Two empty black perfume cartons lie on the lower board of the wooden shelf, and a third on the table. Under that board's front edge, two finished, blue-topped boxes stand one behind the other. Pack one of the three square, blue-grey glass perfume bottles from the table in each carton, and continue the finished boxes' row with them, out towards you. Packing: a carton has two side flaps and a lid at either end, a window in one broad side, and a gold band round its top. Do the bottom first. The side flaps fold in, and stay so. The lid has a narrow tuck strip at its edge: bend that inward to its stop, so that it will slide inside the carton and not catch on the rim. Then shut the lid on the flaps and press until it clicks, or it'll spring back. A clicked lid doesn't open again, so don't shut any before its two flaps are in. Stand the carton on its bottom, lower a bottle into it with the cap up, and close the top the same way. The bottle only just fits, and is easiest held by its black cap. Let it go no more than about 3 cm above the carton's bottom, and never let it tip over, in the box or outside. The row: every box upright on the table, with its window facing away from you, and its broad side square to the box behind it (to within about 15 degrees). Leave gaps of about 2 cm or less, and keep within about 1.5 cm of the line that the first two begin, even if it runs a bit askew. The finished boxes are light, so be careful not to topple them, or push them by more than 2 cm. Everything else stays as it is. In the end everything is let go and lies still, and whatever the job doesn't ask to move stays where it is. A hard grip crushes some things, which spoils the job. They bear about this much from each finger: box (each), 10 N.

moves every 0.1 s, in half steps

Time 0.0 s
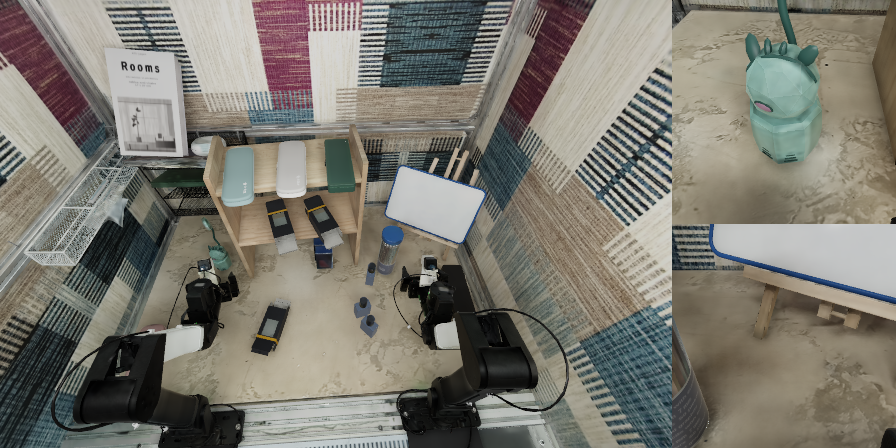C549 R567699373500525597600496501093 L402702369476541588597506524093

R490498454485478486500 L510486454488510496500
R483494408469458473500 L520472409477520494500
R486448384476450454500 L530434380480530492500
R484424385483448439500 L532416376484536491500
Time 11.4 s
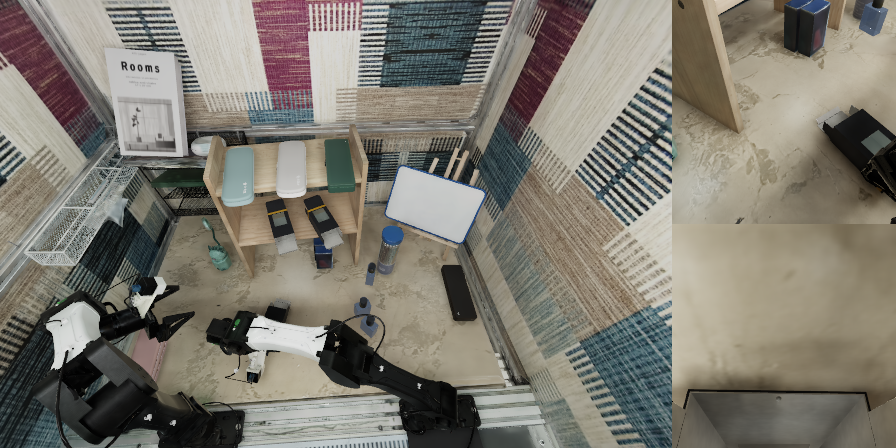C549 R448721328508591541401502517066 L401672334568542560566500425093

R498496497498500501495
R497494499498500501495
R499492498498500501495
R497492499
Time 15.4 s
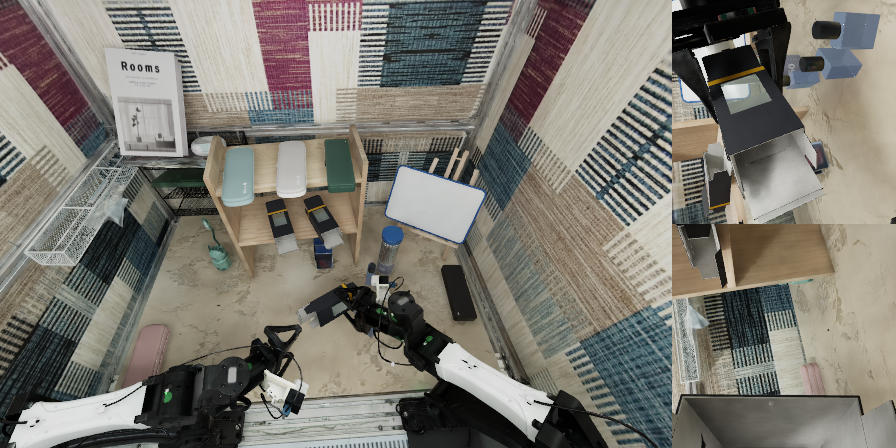C549 R500673334419524553515597479061 L479665304567537564478593469093

R503444508497508538500 L575448521527492433500
R503452508506504527500 L556446539521492449500
R503458508509504520500 L535442554515490458500
R503462505511504516500 L520450561512490468500
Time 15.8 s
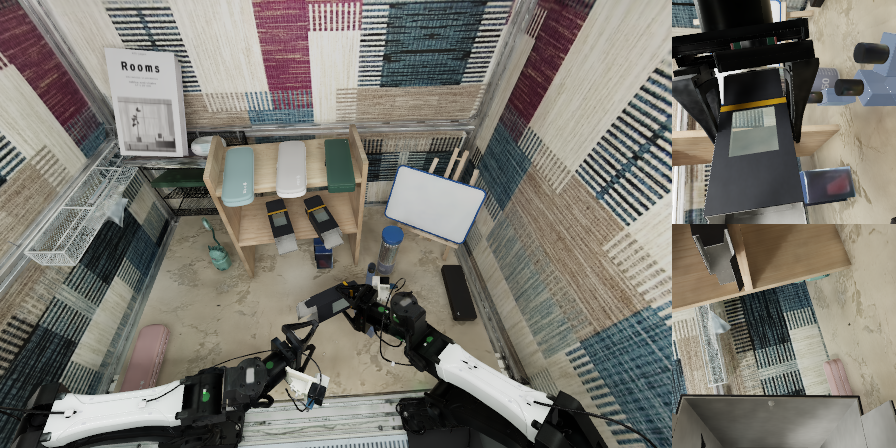C549 R500671335418520554506596474061 L488667310568524569490597476093

R503464505512502514500 L511458541508494473500
R503468505511502512500 L508464519507500478500
R501474504510502508500 L507464503505502479500
R498482501506500505500 L503468501506502481500
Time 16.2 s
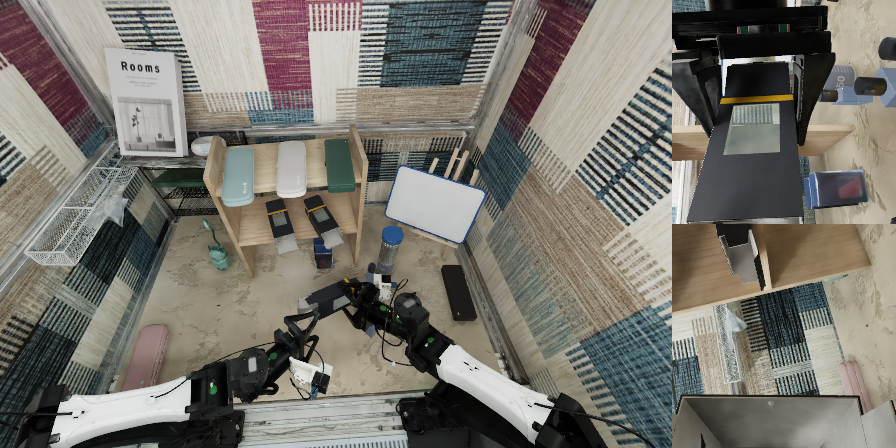C549 R500667335418514555501597477061 L489665314568521570494597477093

R498490501 L501470502505500482500
L499474503503498483500
L497476502503498486500
L497480502502498489500
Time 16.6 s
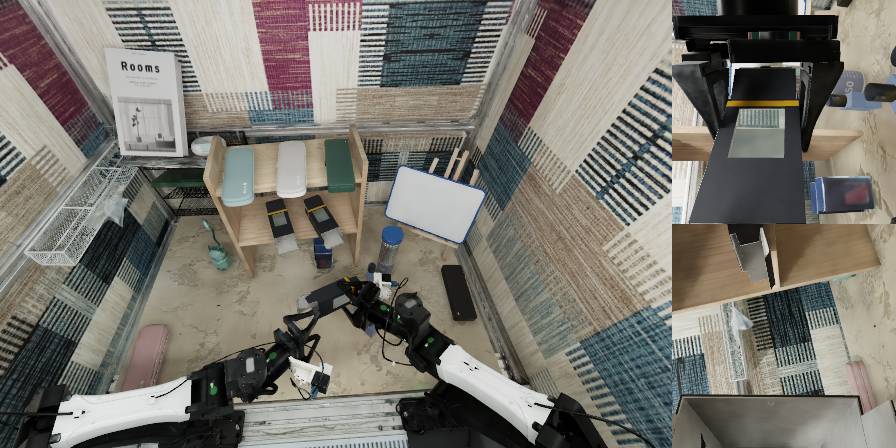C549 R500666335418512556500598479061 L489663314569517570497598479093

L497484502502498492500
L497490502501498494500
hold
hold
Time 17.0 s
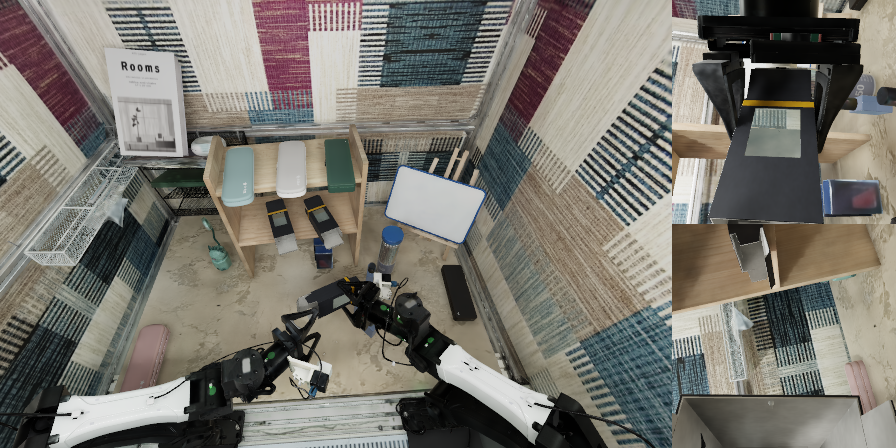C549 R500666335418512556500598479061 L489661314570514570501598480093

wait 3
L497502509500496500500
L496500519498494501500
L493500525498490501500
L494500526498490501500
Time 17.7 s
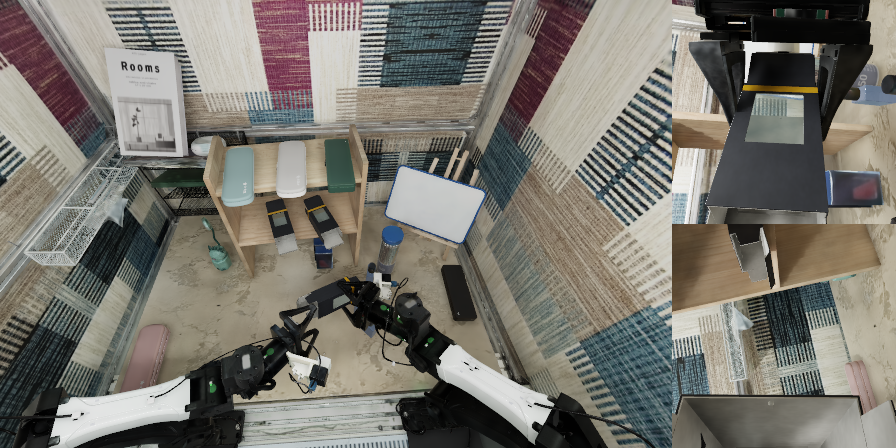C549 R500666335418512556500598479061 L488662317567515573502598479093

L499498516
L497498517501494502500
L497496517
L495496518501494502500
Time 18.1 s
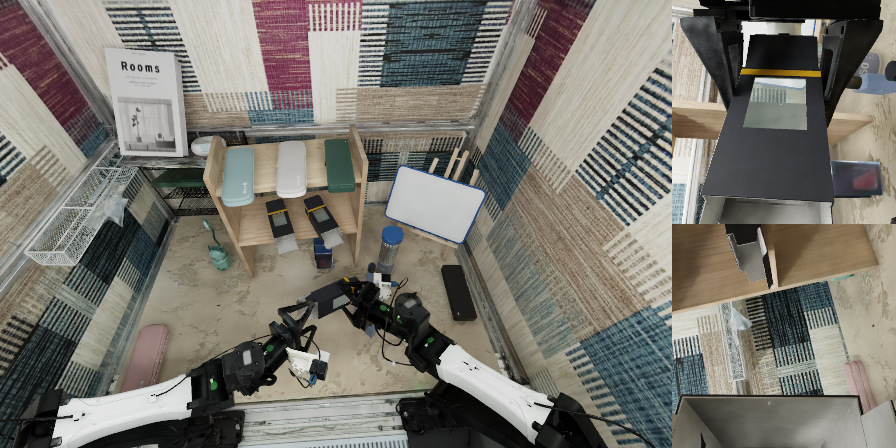C549 R500667335418512555500598478061 L486662319564515575502598479093

L495498518501494502500
L499498516499494503500
L497500517
L501498512
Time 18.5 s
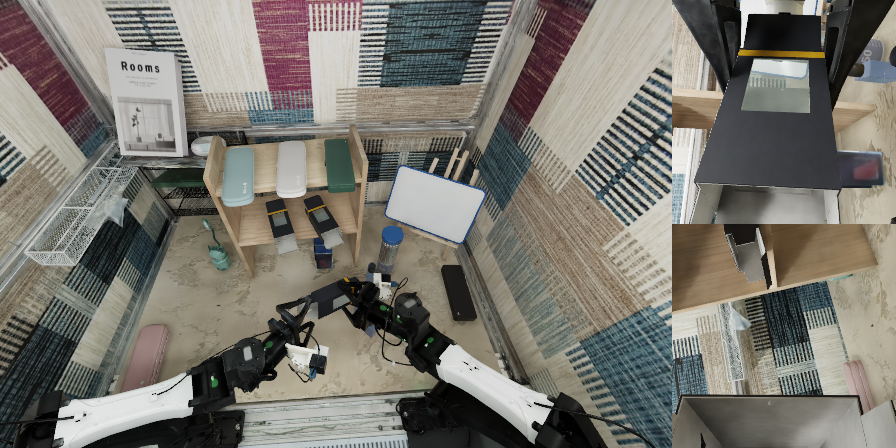C549 R500667335418513555500598478061 L485663322561516577502598479093

L502494506
L506494501
L506494501
L506494501
L507494500
L507494500
L507494500
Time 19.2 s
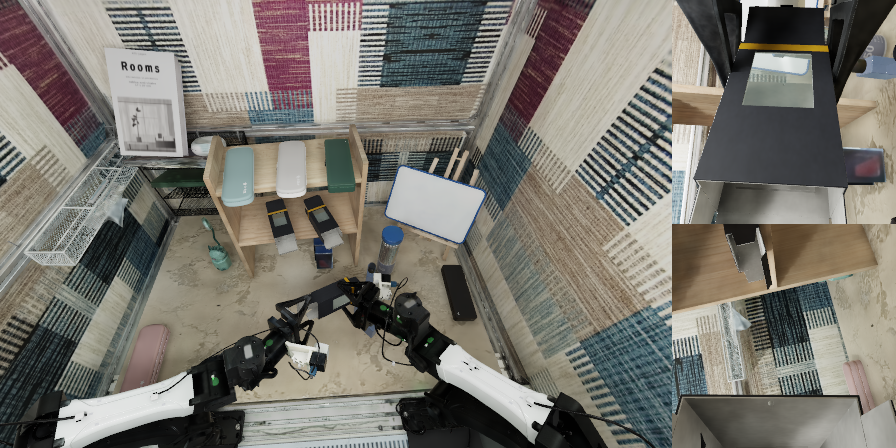C549 R500667335418513555500598478061 L485663323561516578502598479093

L504496499
hold
hold
hold
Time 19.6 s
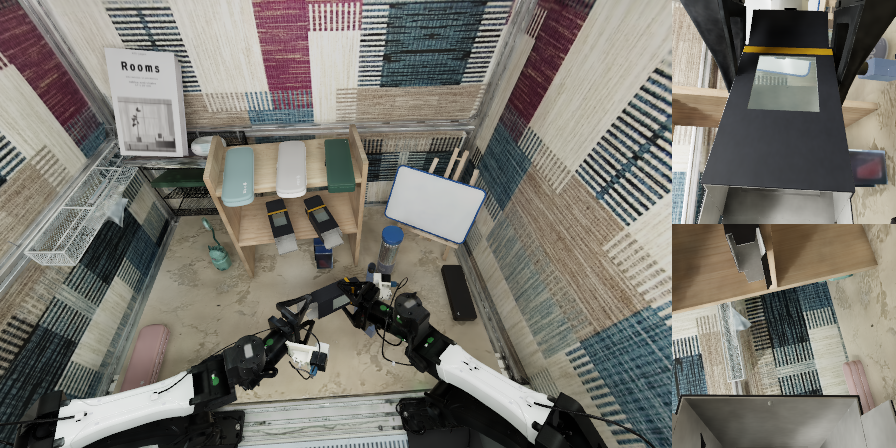C549 R500667335418513555500598478061 L485662323561516578502598478093

hold
hold
hold
L500500500501500502460
L500500500500500500460
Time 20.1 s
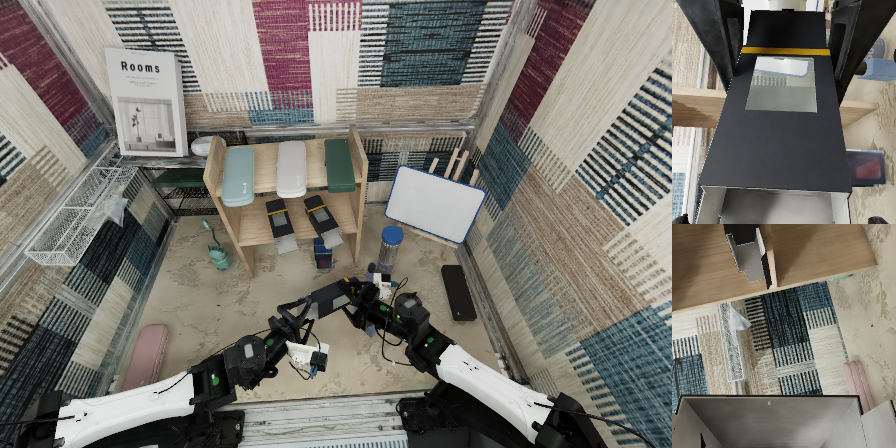C549 R500667335418513555500598478061 L485663323561516577502598478064

L500500500500500500460
L500500500502498499477
L500498500502498499487
hold
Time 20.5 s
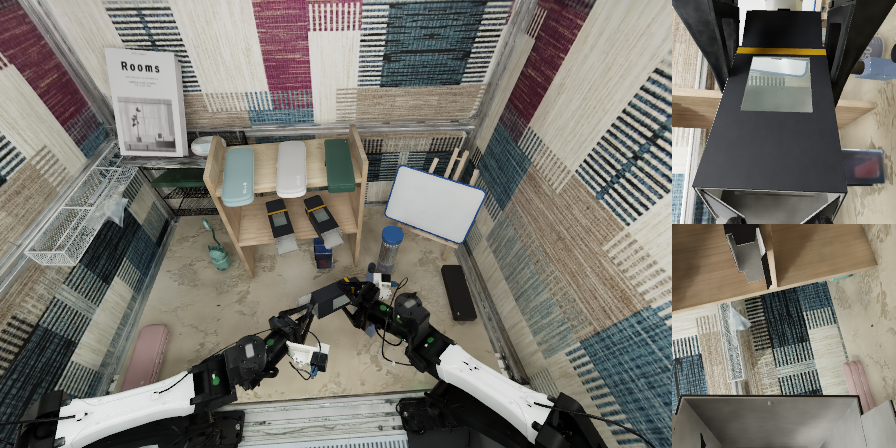C549 R500667335418513555500598478061 L485663323561517577501598478031

L498496501
L498496501
L498496501
L505500504500498500500
L513504508499500503500
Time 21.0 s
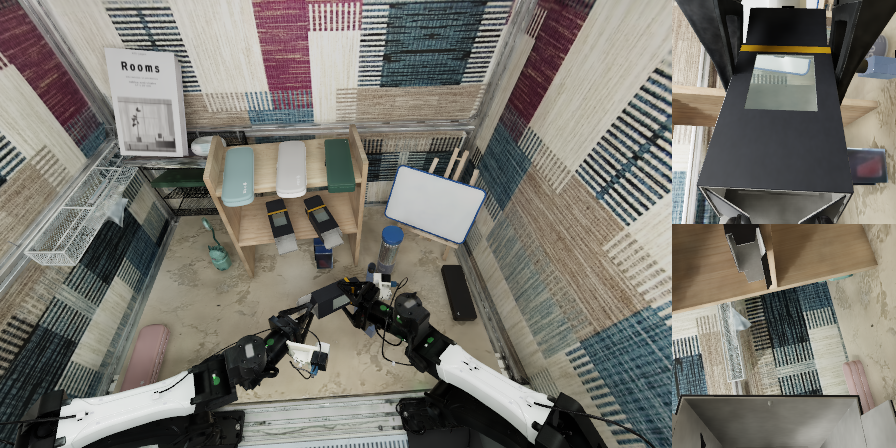C549 R500667335418513555500598478061 L485663323561516578501598479031

L518504509498500504500
L521500510498500504500
L515494507
L511494505
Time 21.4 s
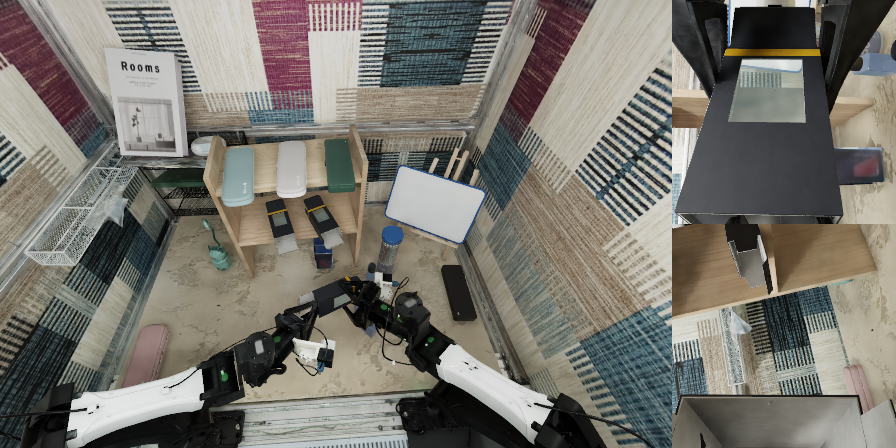C549 R501667336419513557500598478061 L487664325559519579499598478031

R498498497 L493490486501506494500
R497498495 L480486468502510489500
R497498495 L463484453506512484500
L453494442505514482500
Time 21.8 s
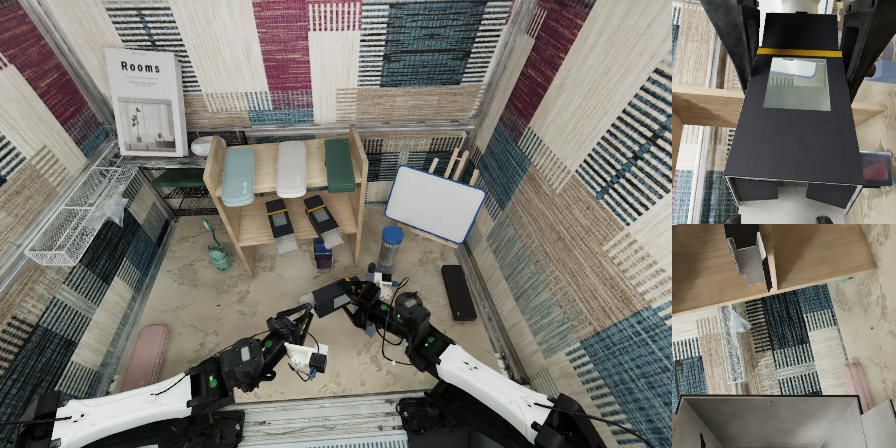C549 R501667336418513556500598478061 L484660320562512577505598481031

L467502421505534479500
L484502399506552477500
R490484490505474507500 L479490420517568479500
R481470479509446513500 L471474450529574482500
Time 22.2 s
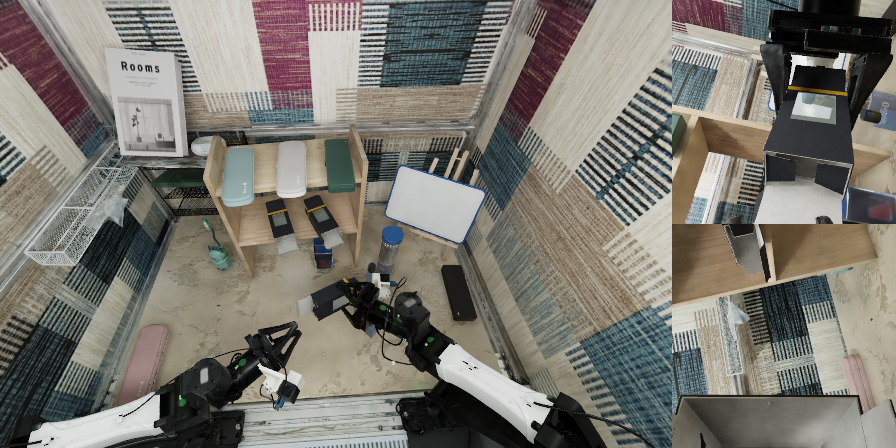C549 R500667335415512551501598478061 L476655310577495564518597486031

R481466484512432514500 L450488508532556497500
R483460485516428516500 L452514526531548513500
R485460489517434515500 L483528497519546516500
R489464498516440513500 L513528469509546513500
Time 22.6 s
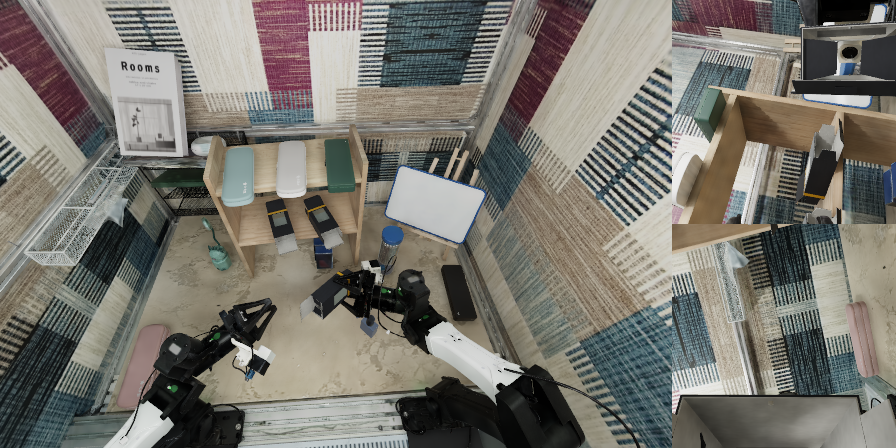C549 R497664337403506525501598478061 L464653321581488557516599498031

R494472495514458510500 L535520445503544508500
R499480488512474507500 L520516462501528504500
R503488483508486504500 L512520479498514504500
R506492491505492504500 L507522488496508505500
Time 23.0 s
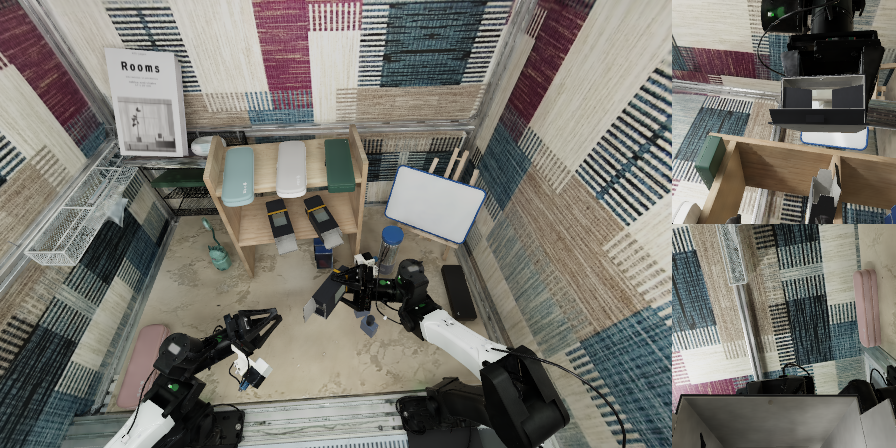C549 R496661337401503511501598482061 L468653315588487545515599499031

R505494497 L504520495495504503500
R506496501 L501516497
R505500504 L500512500
R503504505 L499508503
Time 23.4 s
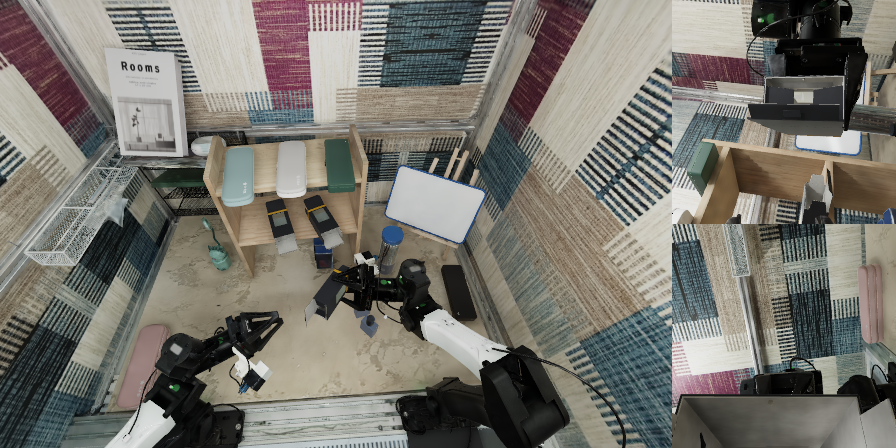C549 R497660336400501509500599485061 L468655314589488543514599498031

R502506503 L499504503
R501506502 L499504503
R501508502 L499504503
R501508502
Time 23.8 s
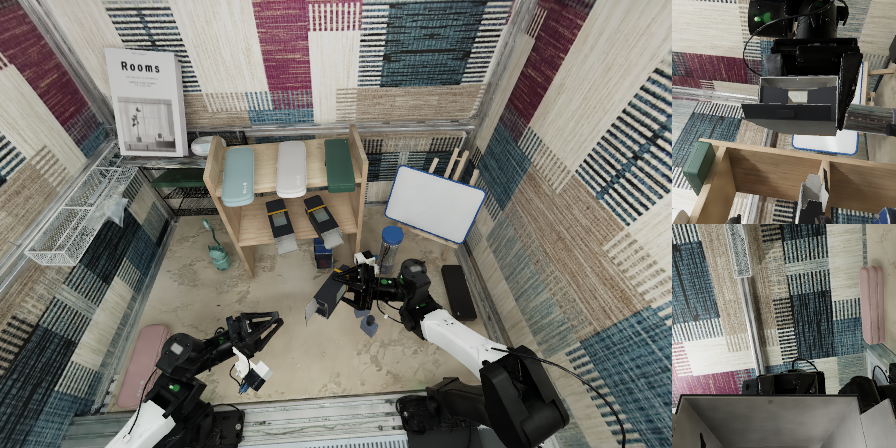C549 R497660336400501509499599484061 L468655314589489543513599497031

R501508502
R500506500
R499504498
R499504498
R499504498
R499504498
R499504498
R501504497
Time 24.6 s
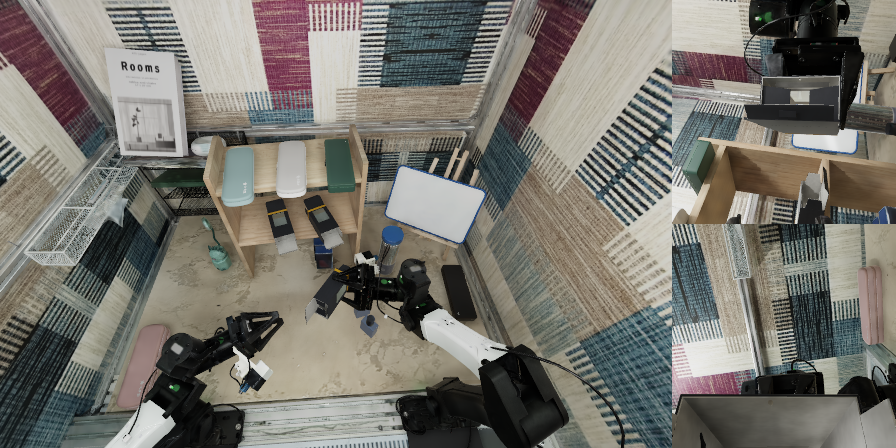C549 R497661337400501510499599484061 L468655315589489544513599497031

hold
hold
hold
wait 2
L519498485498508501495
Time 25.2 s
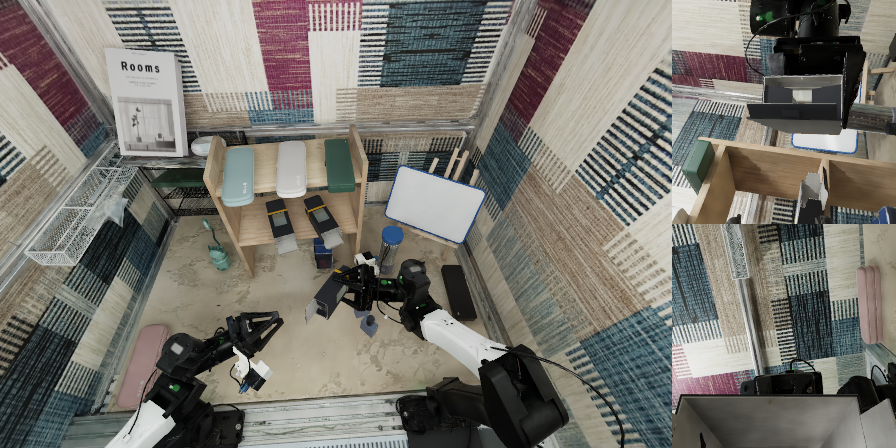C549 R497661336400501510500599483061 L468656314589489544513599497030

L537498470498514501495
L554496463495520503495
L559494469493522505495
L560488481493520507500
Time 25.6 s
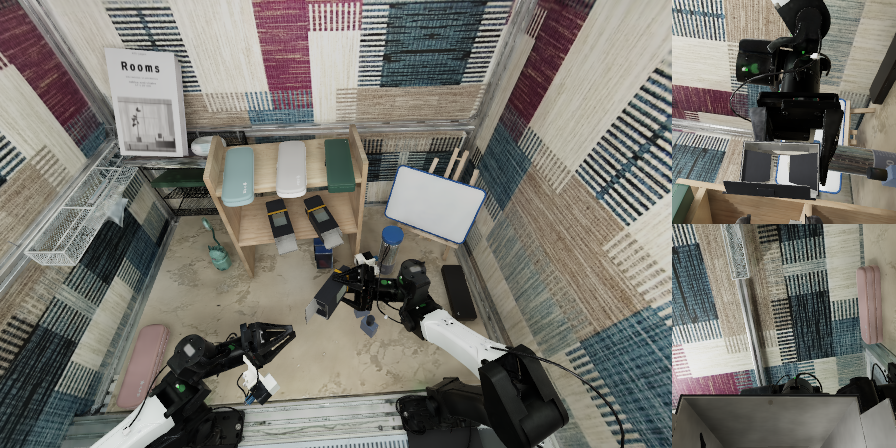C549 R497661336400501510500599483061 L477658307595494531510599490023

L560478485495520506500
L552474501497514507500
L543476517497508507500
L525482529499500506500
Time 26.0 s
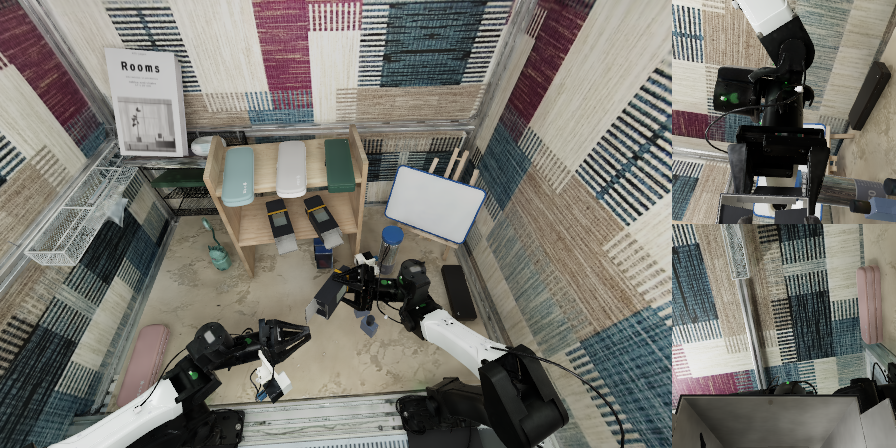C549 R497661336400501510500599483061 L486657307597500523504598483022

L513484533499496503500
L502486530501494502500
L498484533503492501500
L498480536504492499500
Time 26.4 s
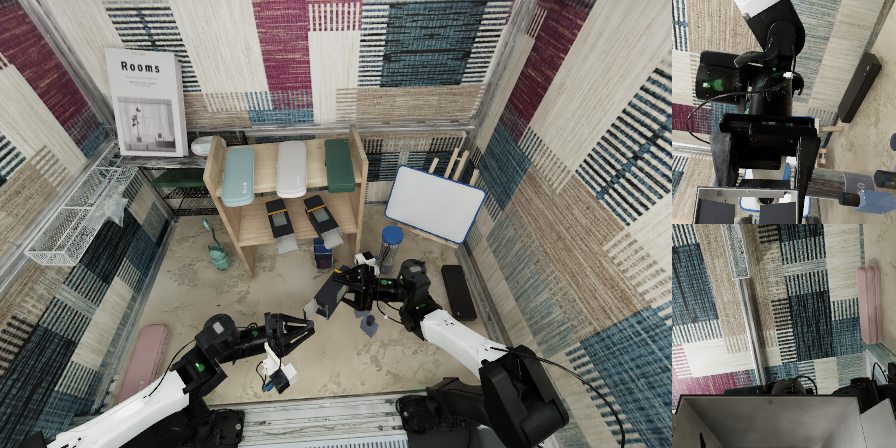C549 R497661336400501510500599484061 L487659311597504525501598480022

L498482536503492501500
L499478527504494499500
L500476517506496498500
L502474492509502496500
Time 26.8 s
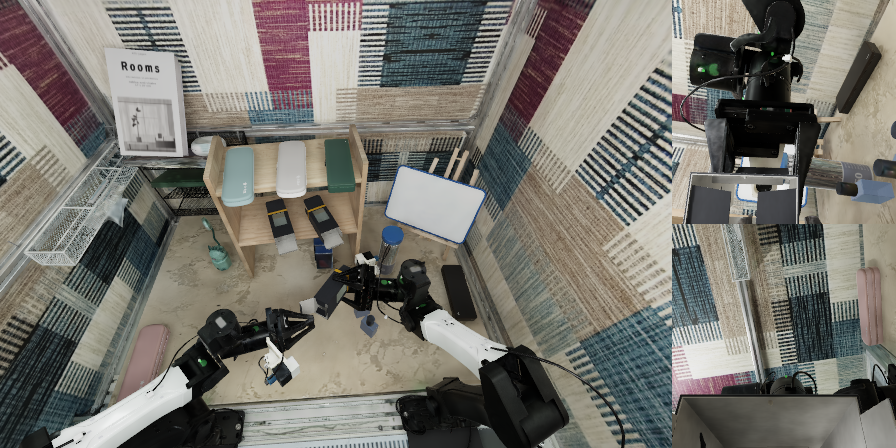C549 R497661337401501510500599483061 L487660314596506528500598478022

L501470473510508493500
L488466457515508490500
L474472448518506488500
L453490474516494489500
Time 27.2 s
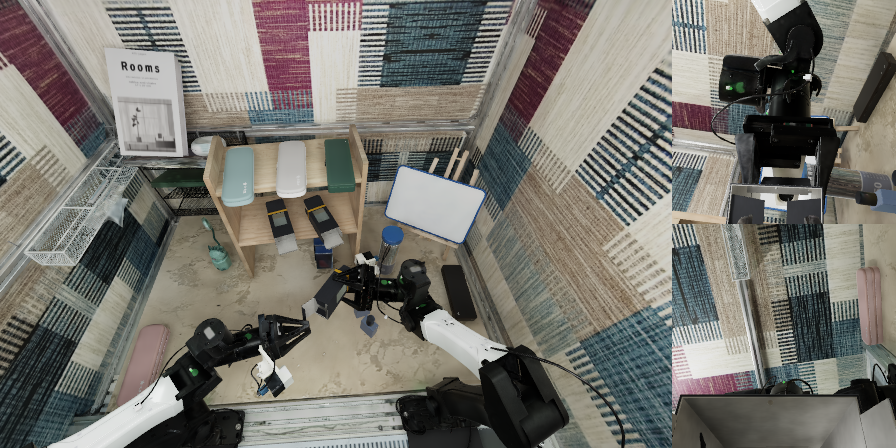C549 R497661337401501510500599483061 L484655308597498526506599485022

L442500504514482493500
L456504518509482496500
L468508531506482501500
L478512535501486504500
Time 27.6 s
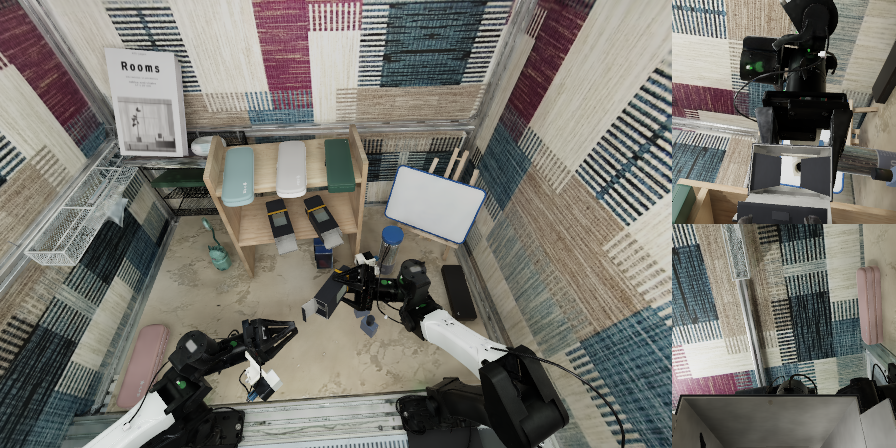C549 R497661337401501510500599483061 L477655310594493534511599491022

L477510540501484504500
L485508527499490503500
L497508521498496504500
L506508520496498505500
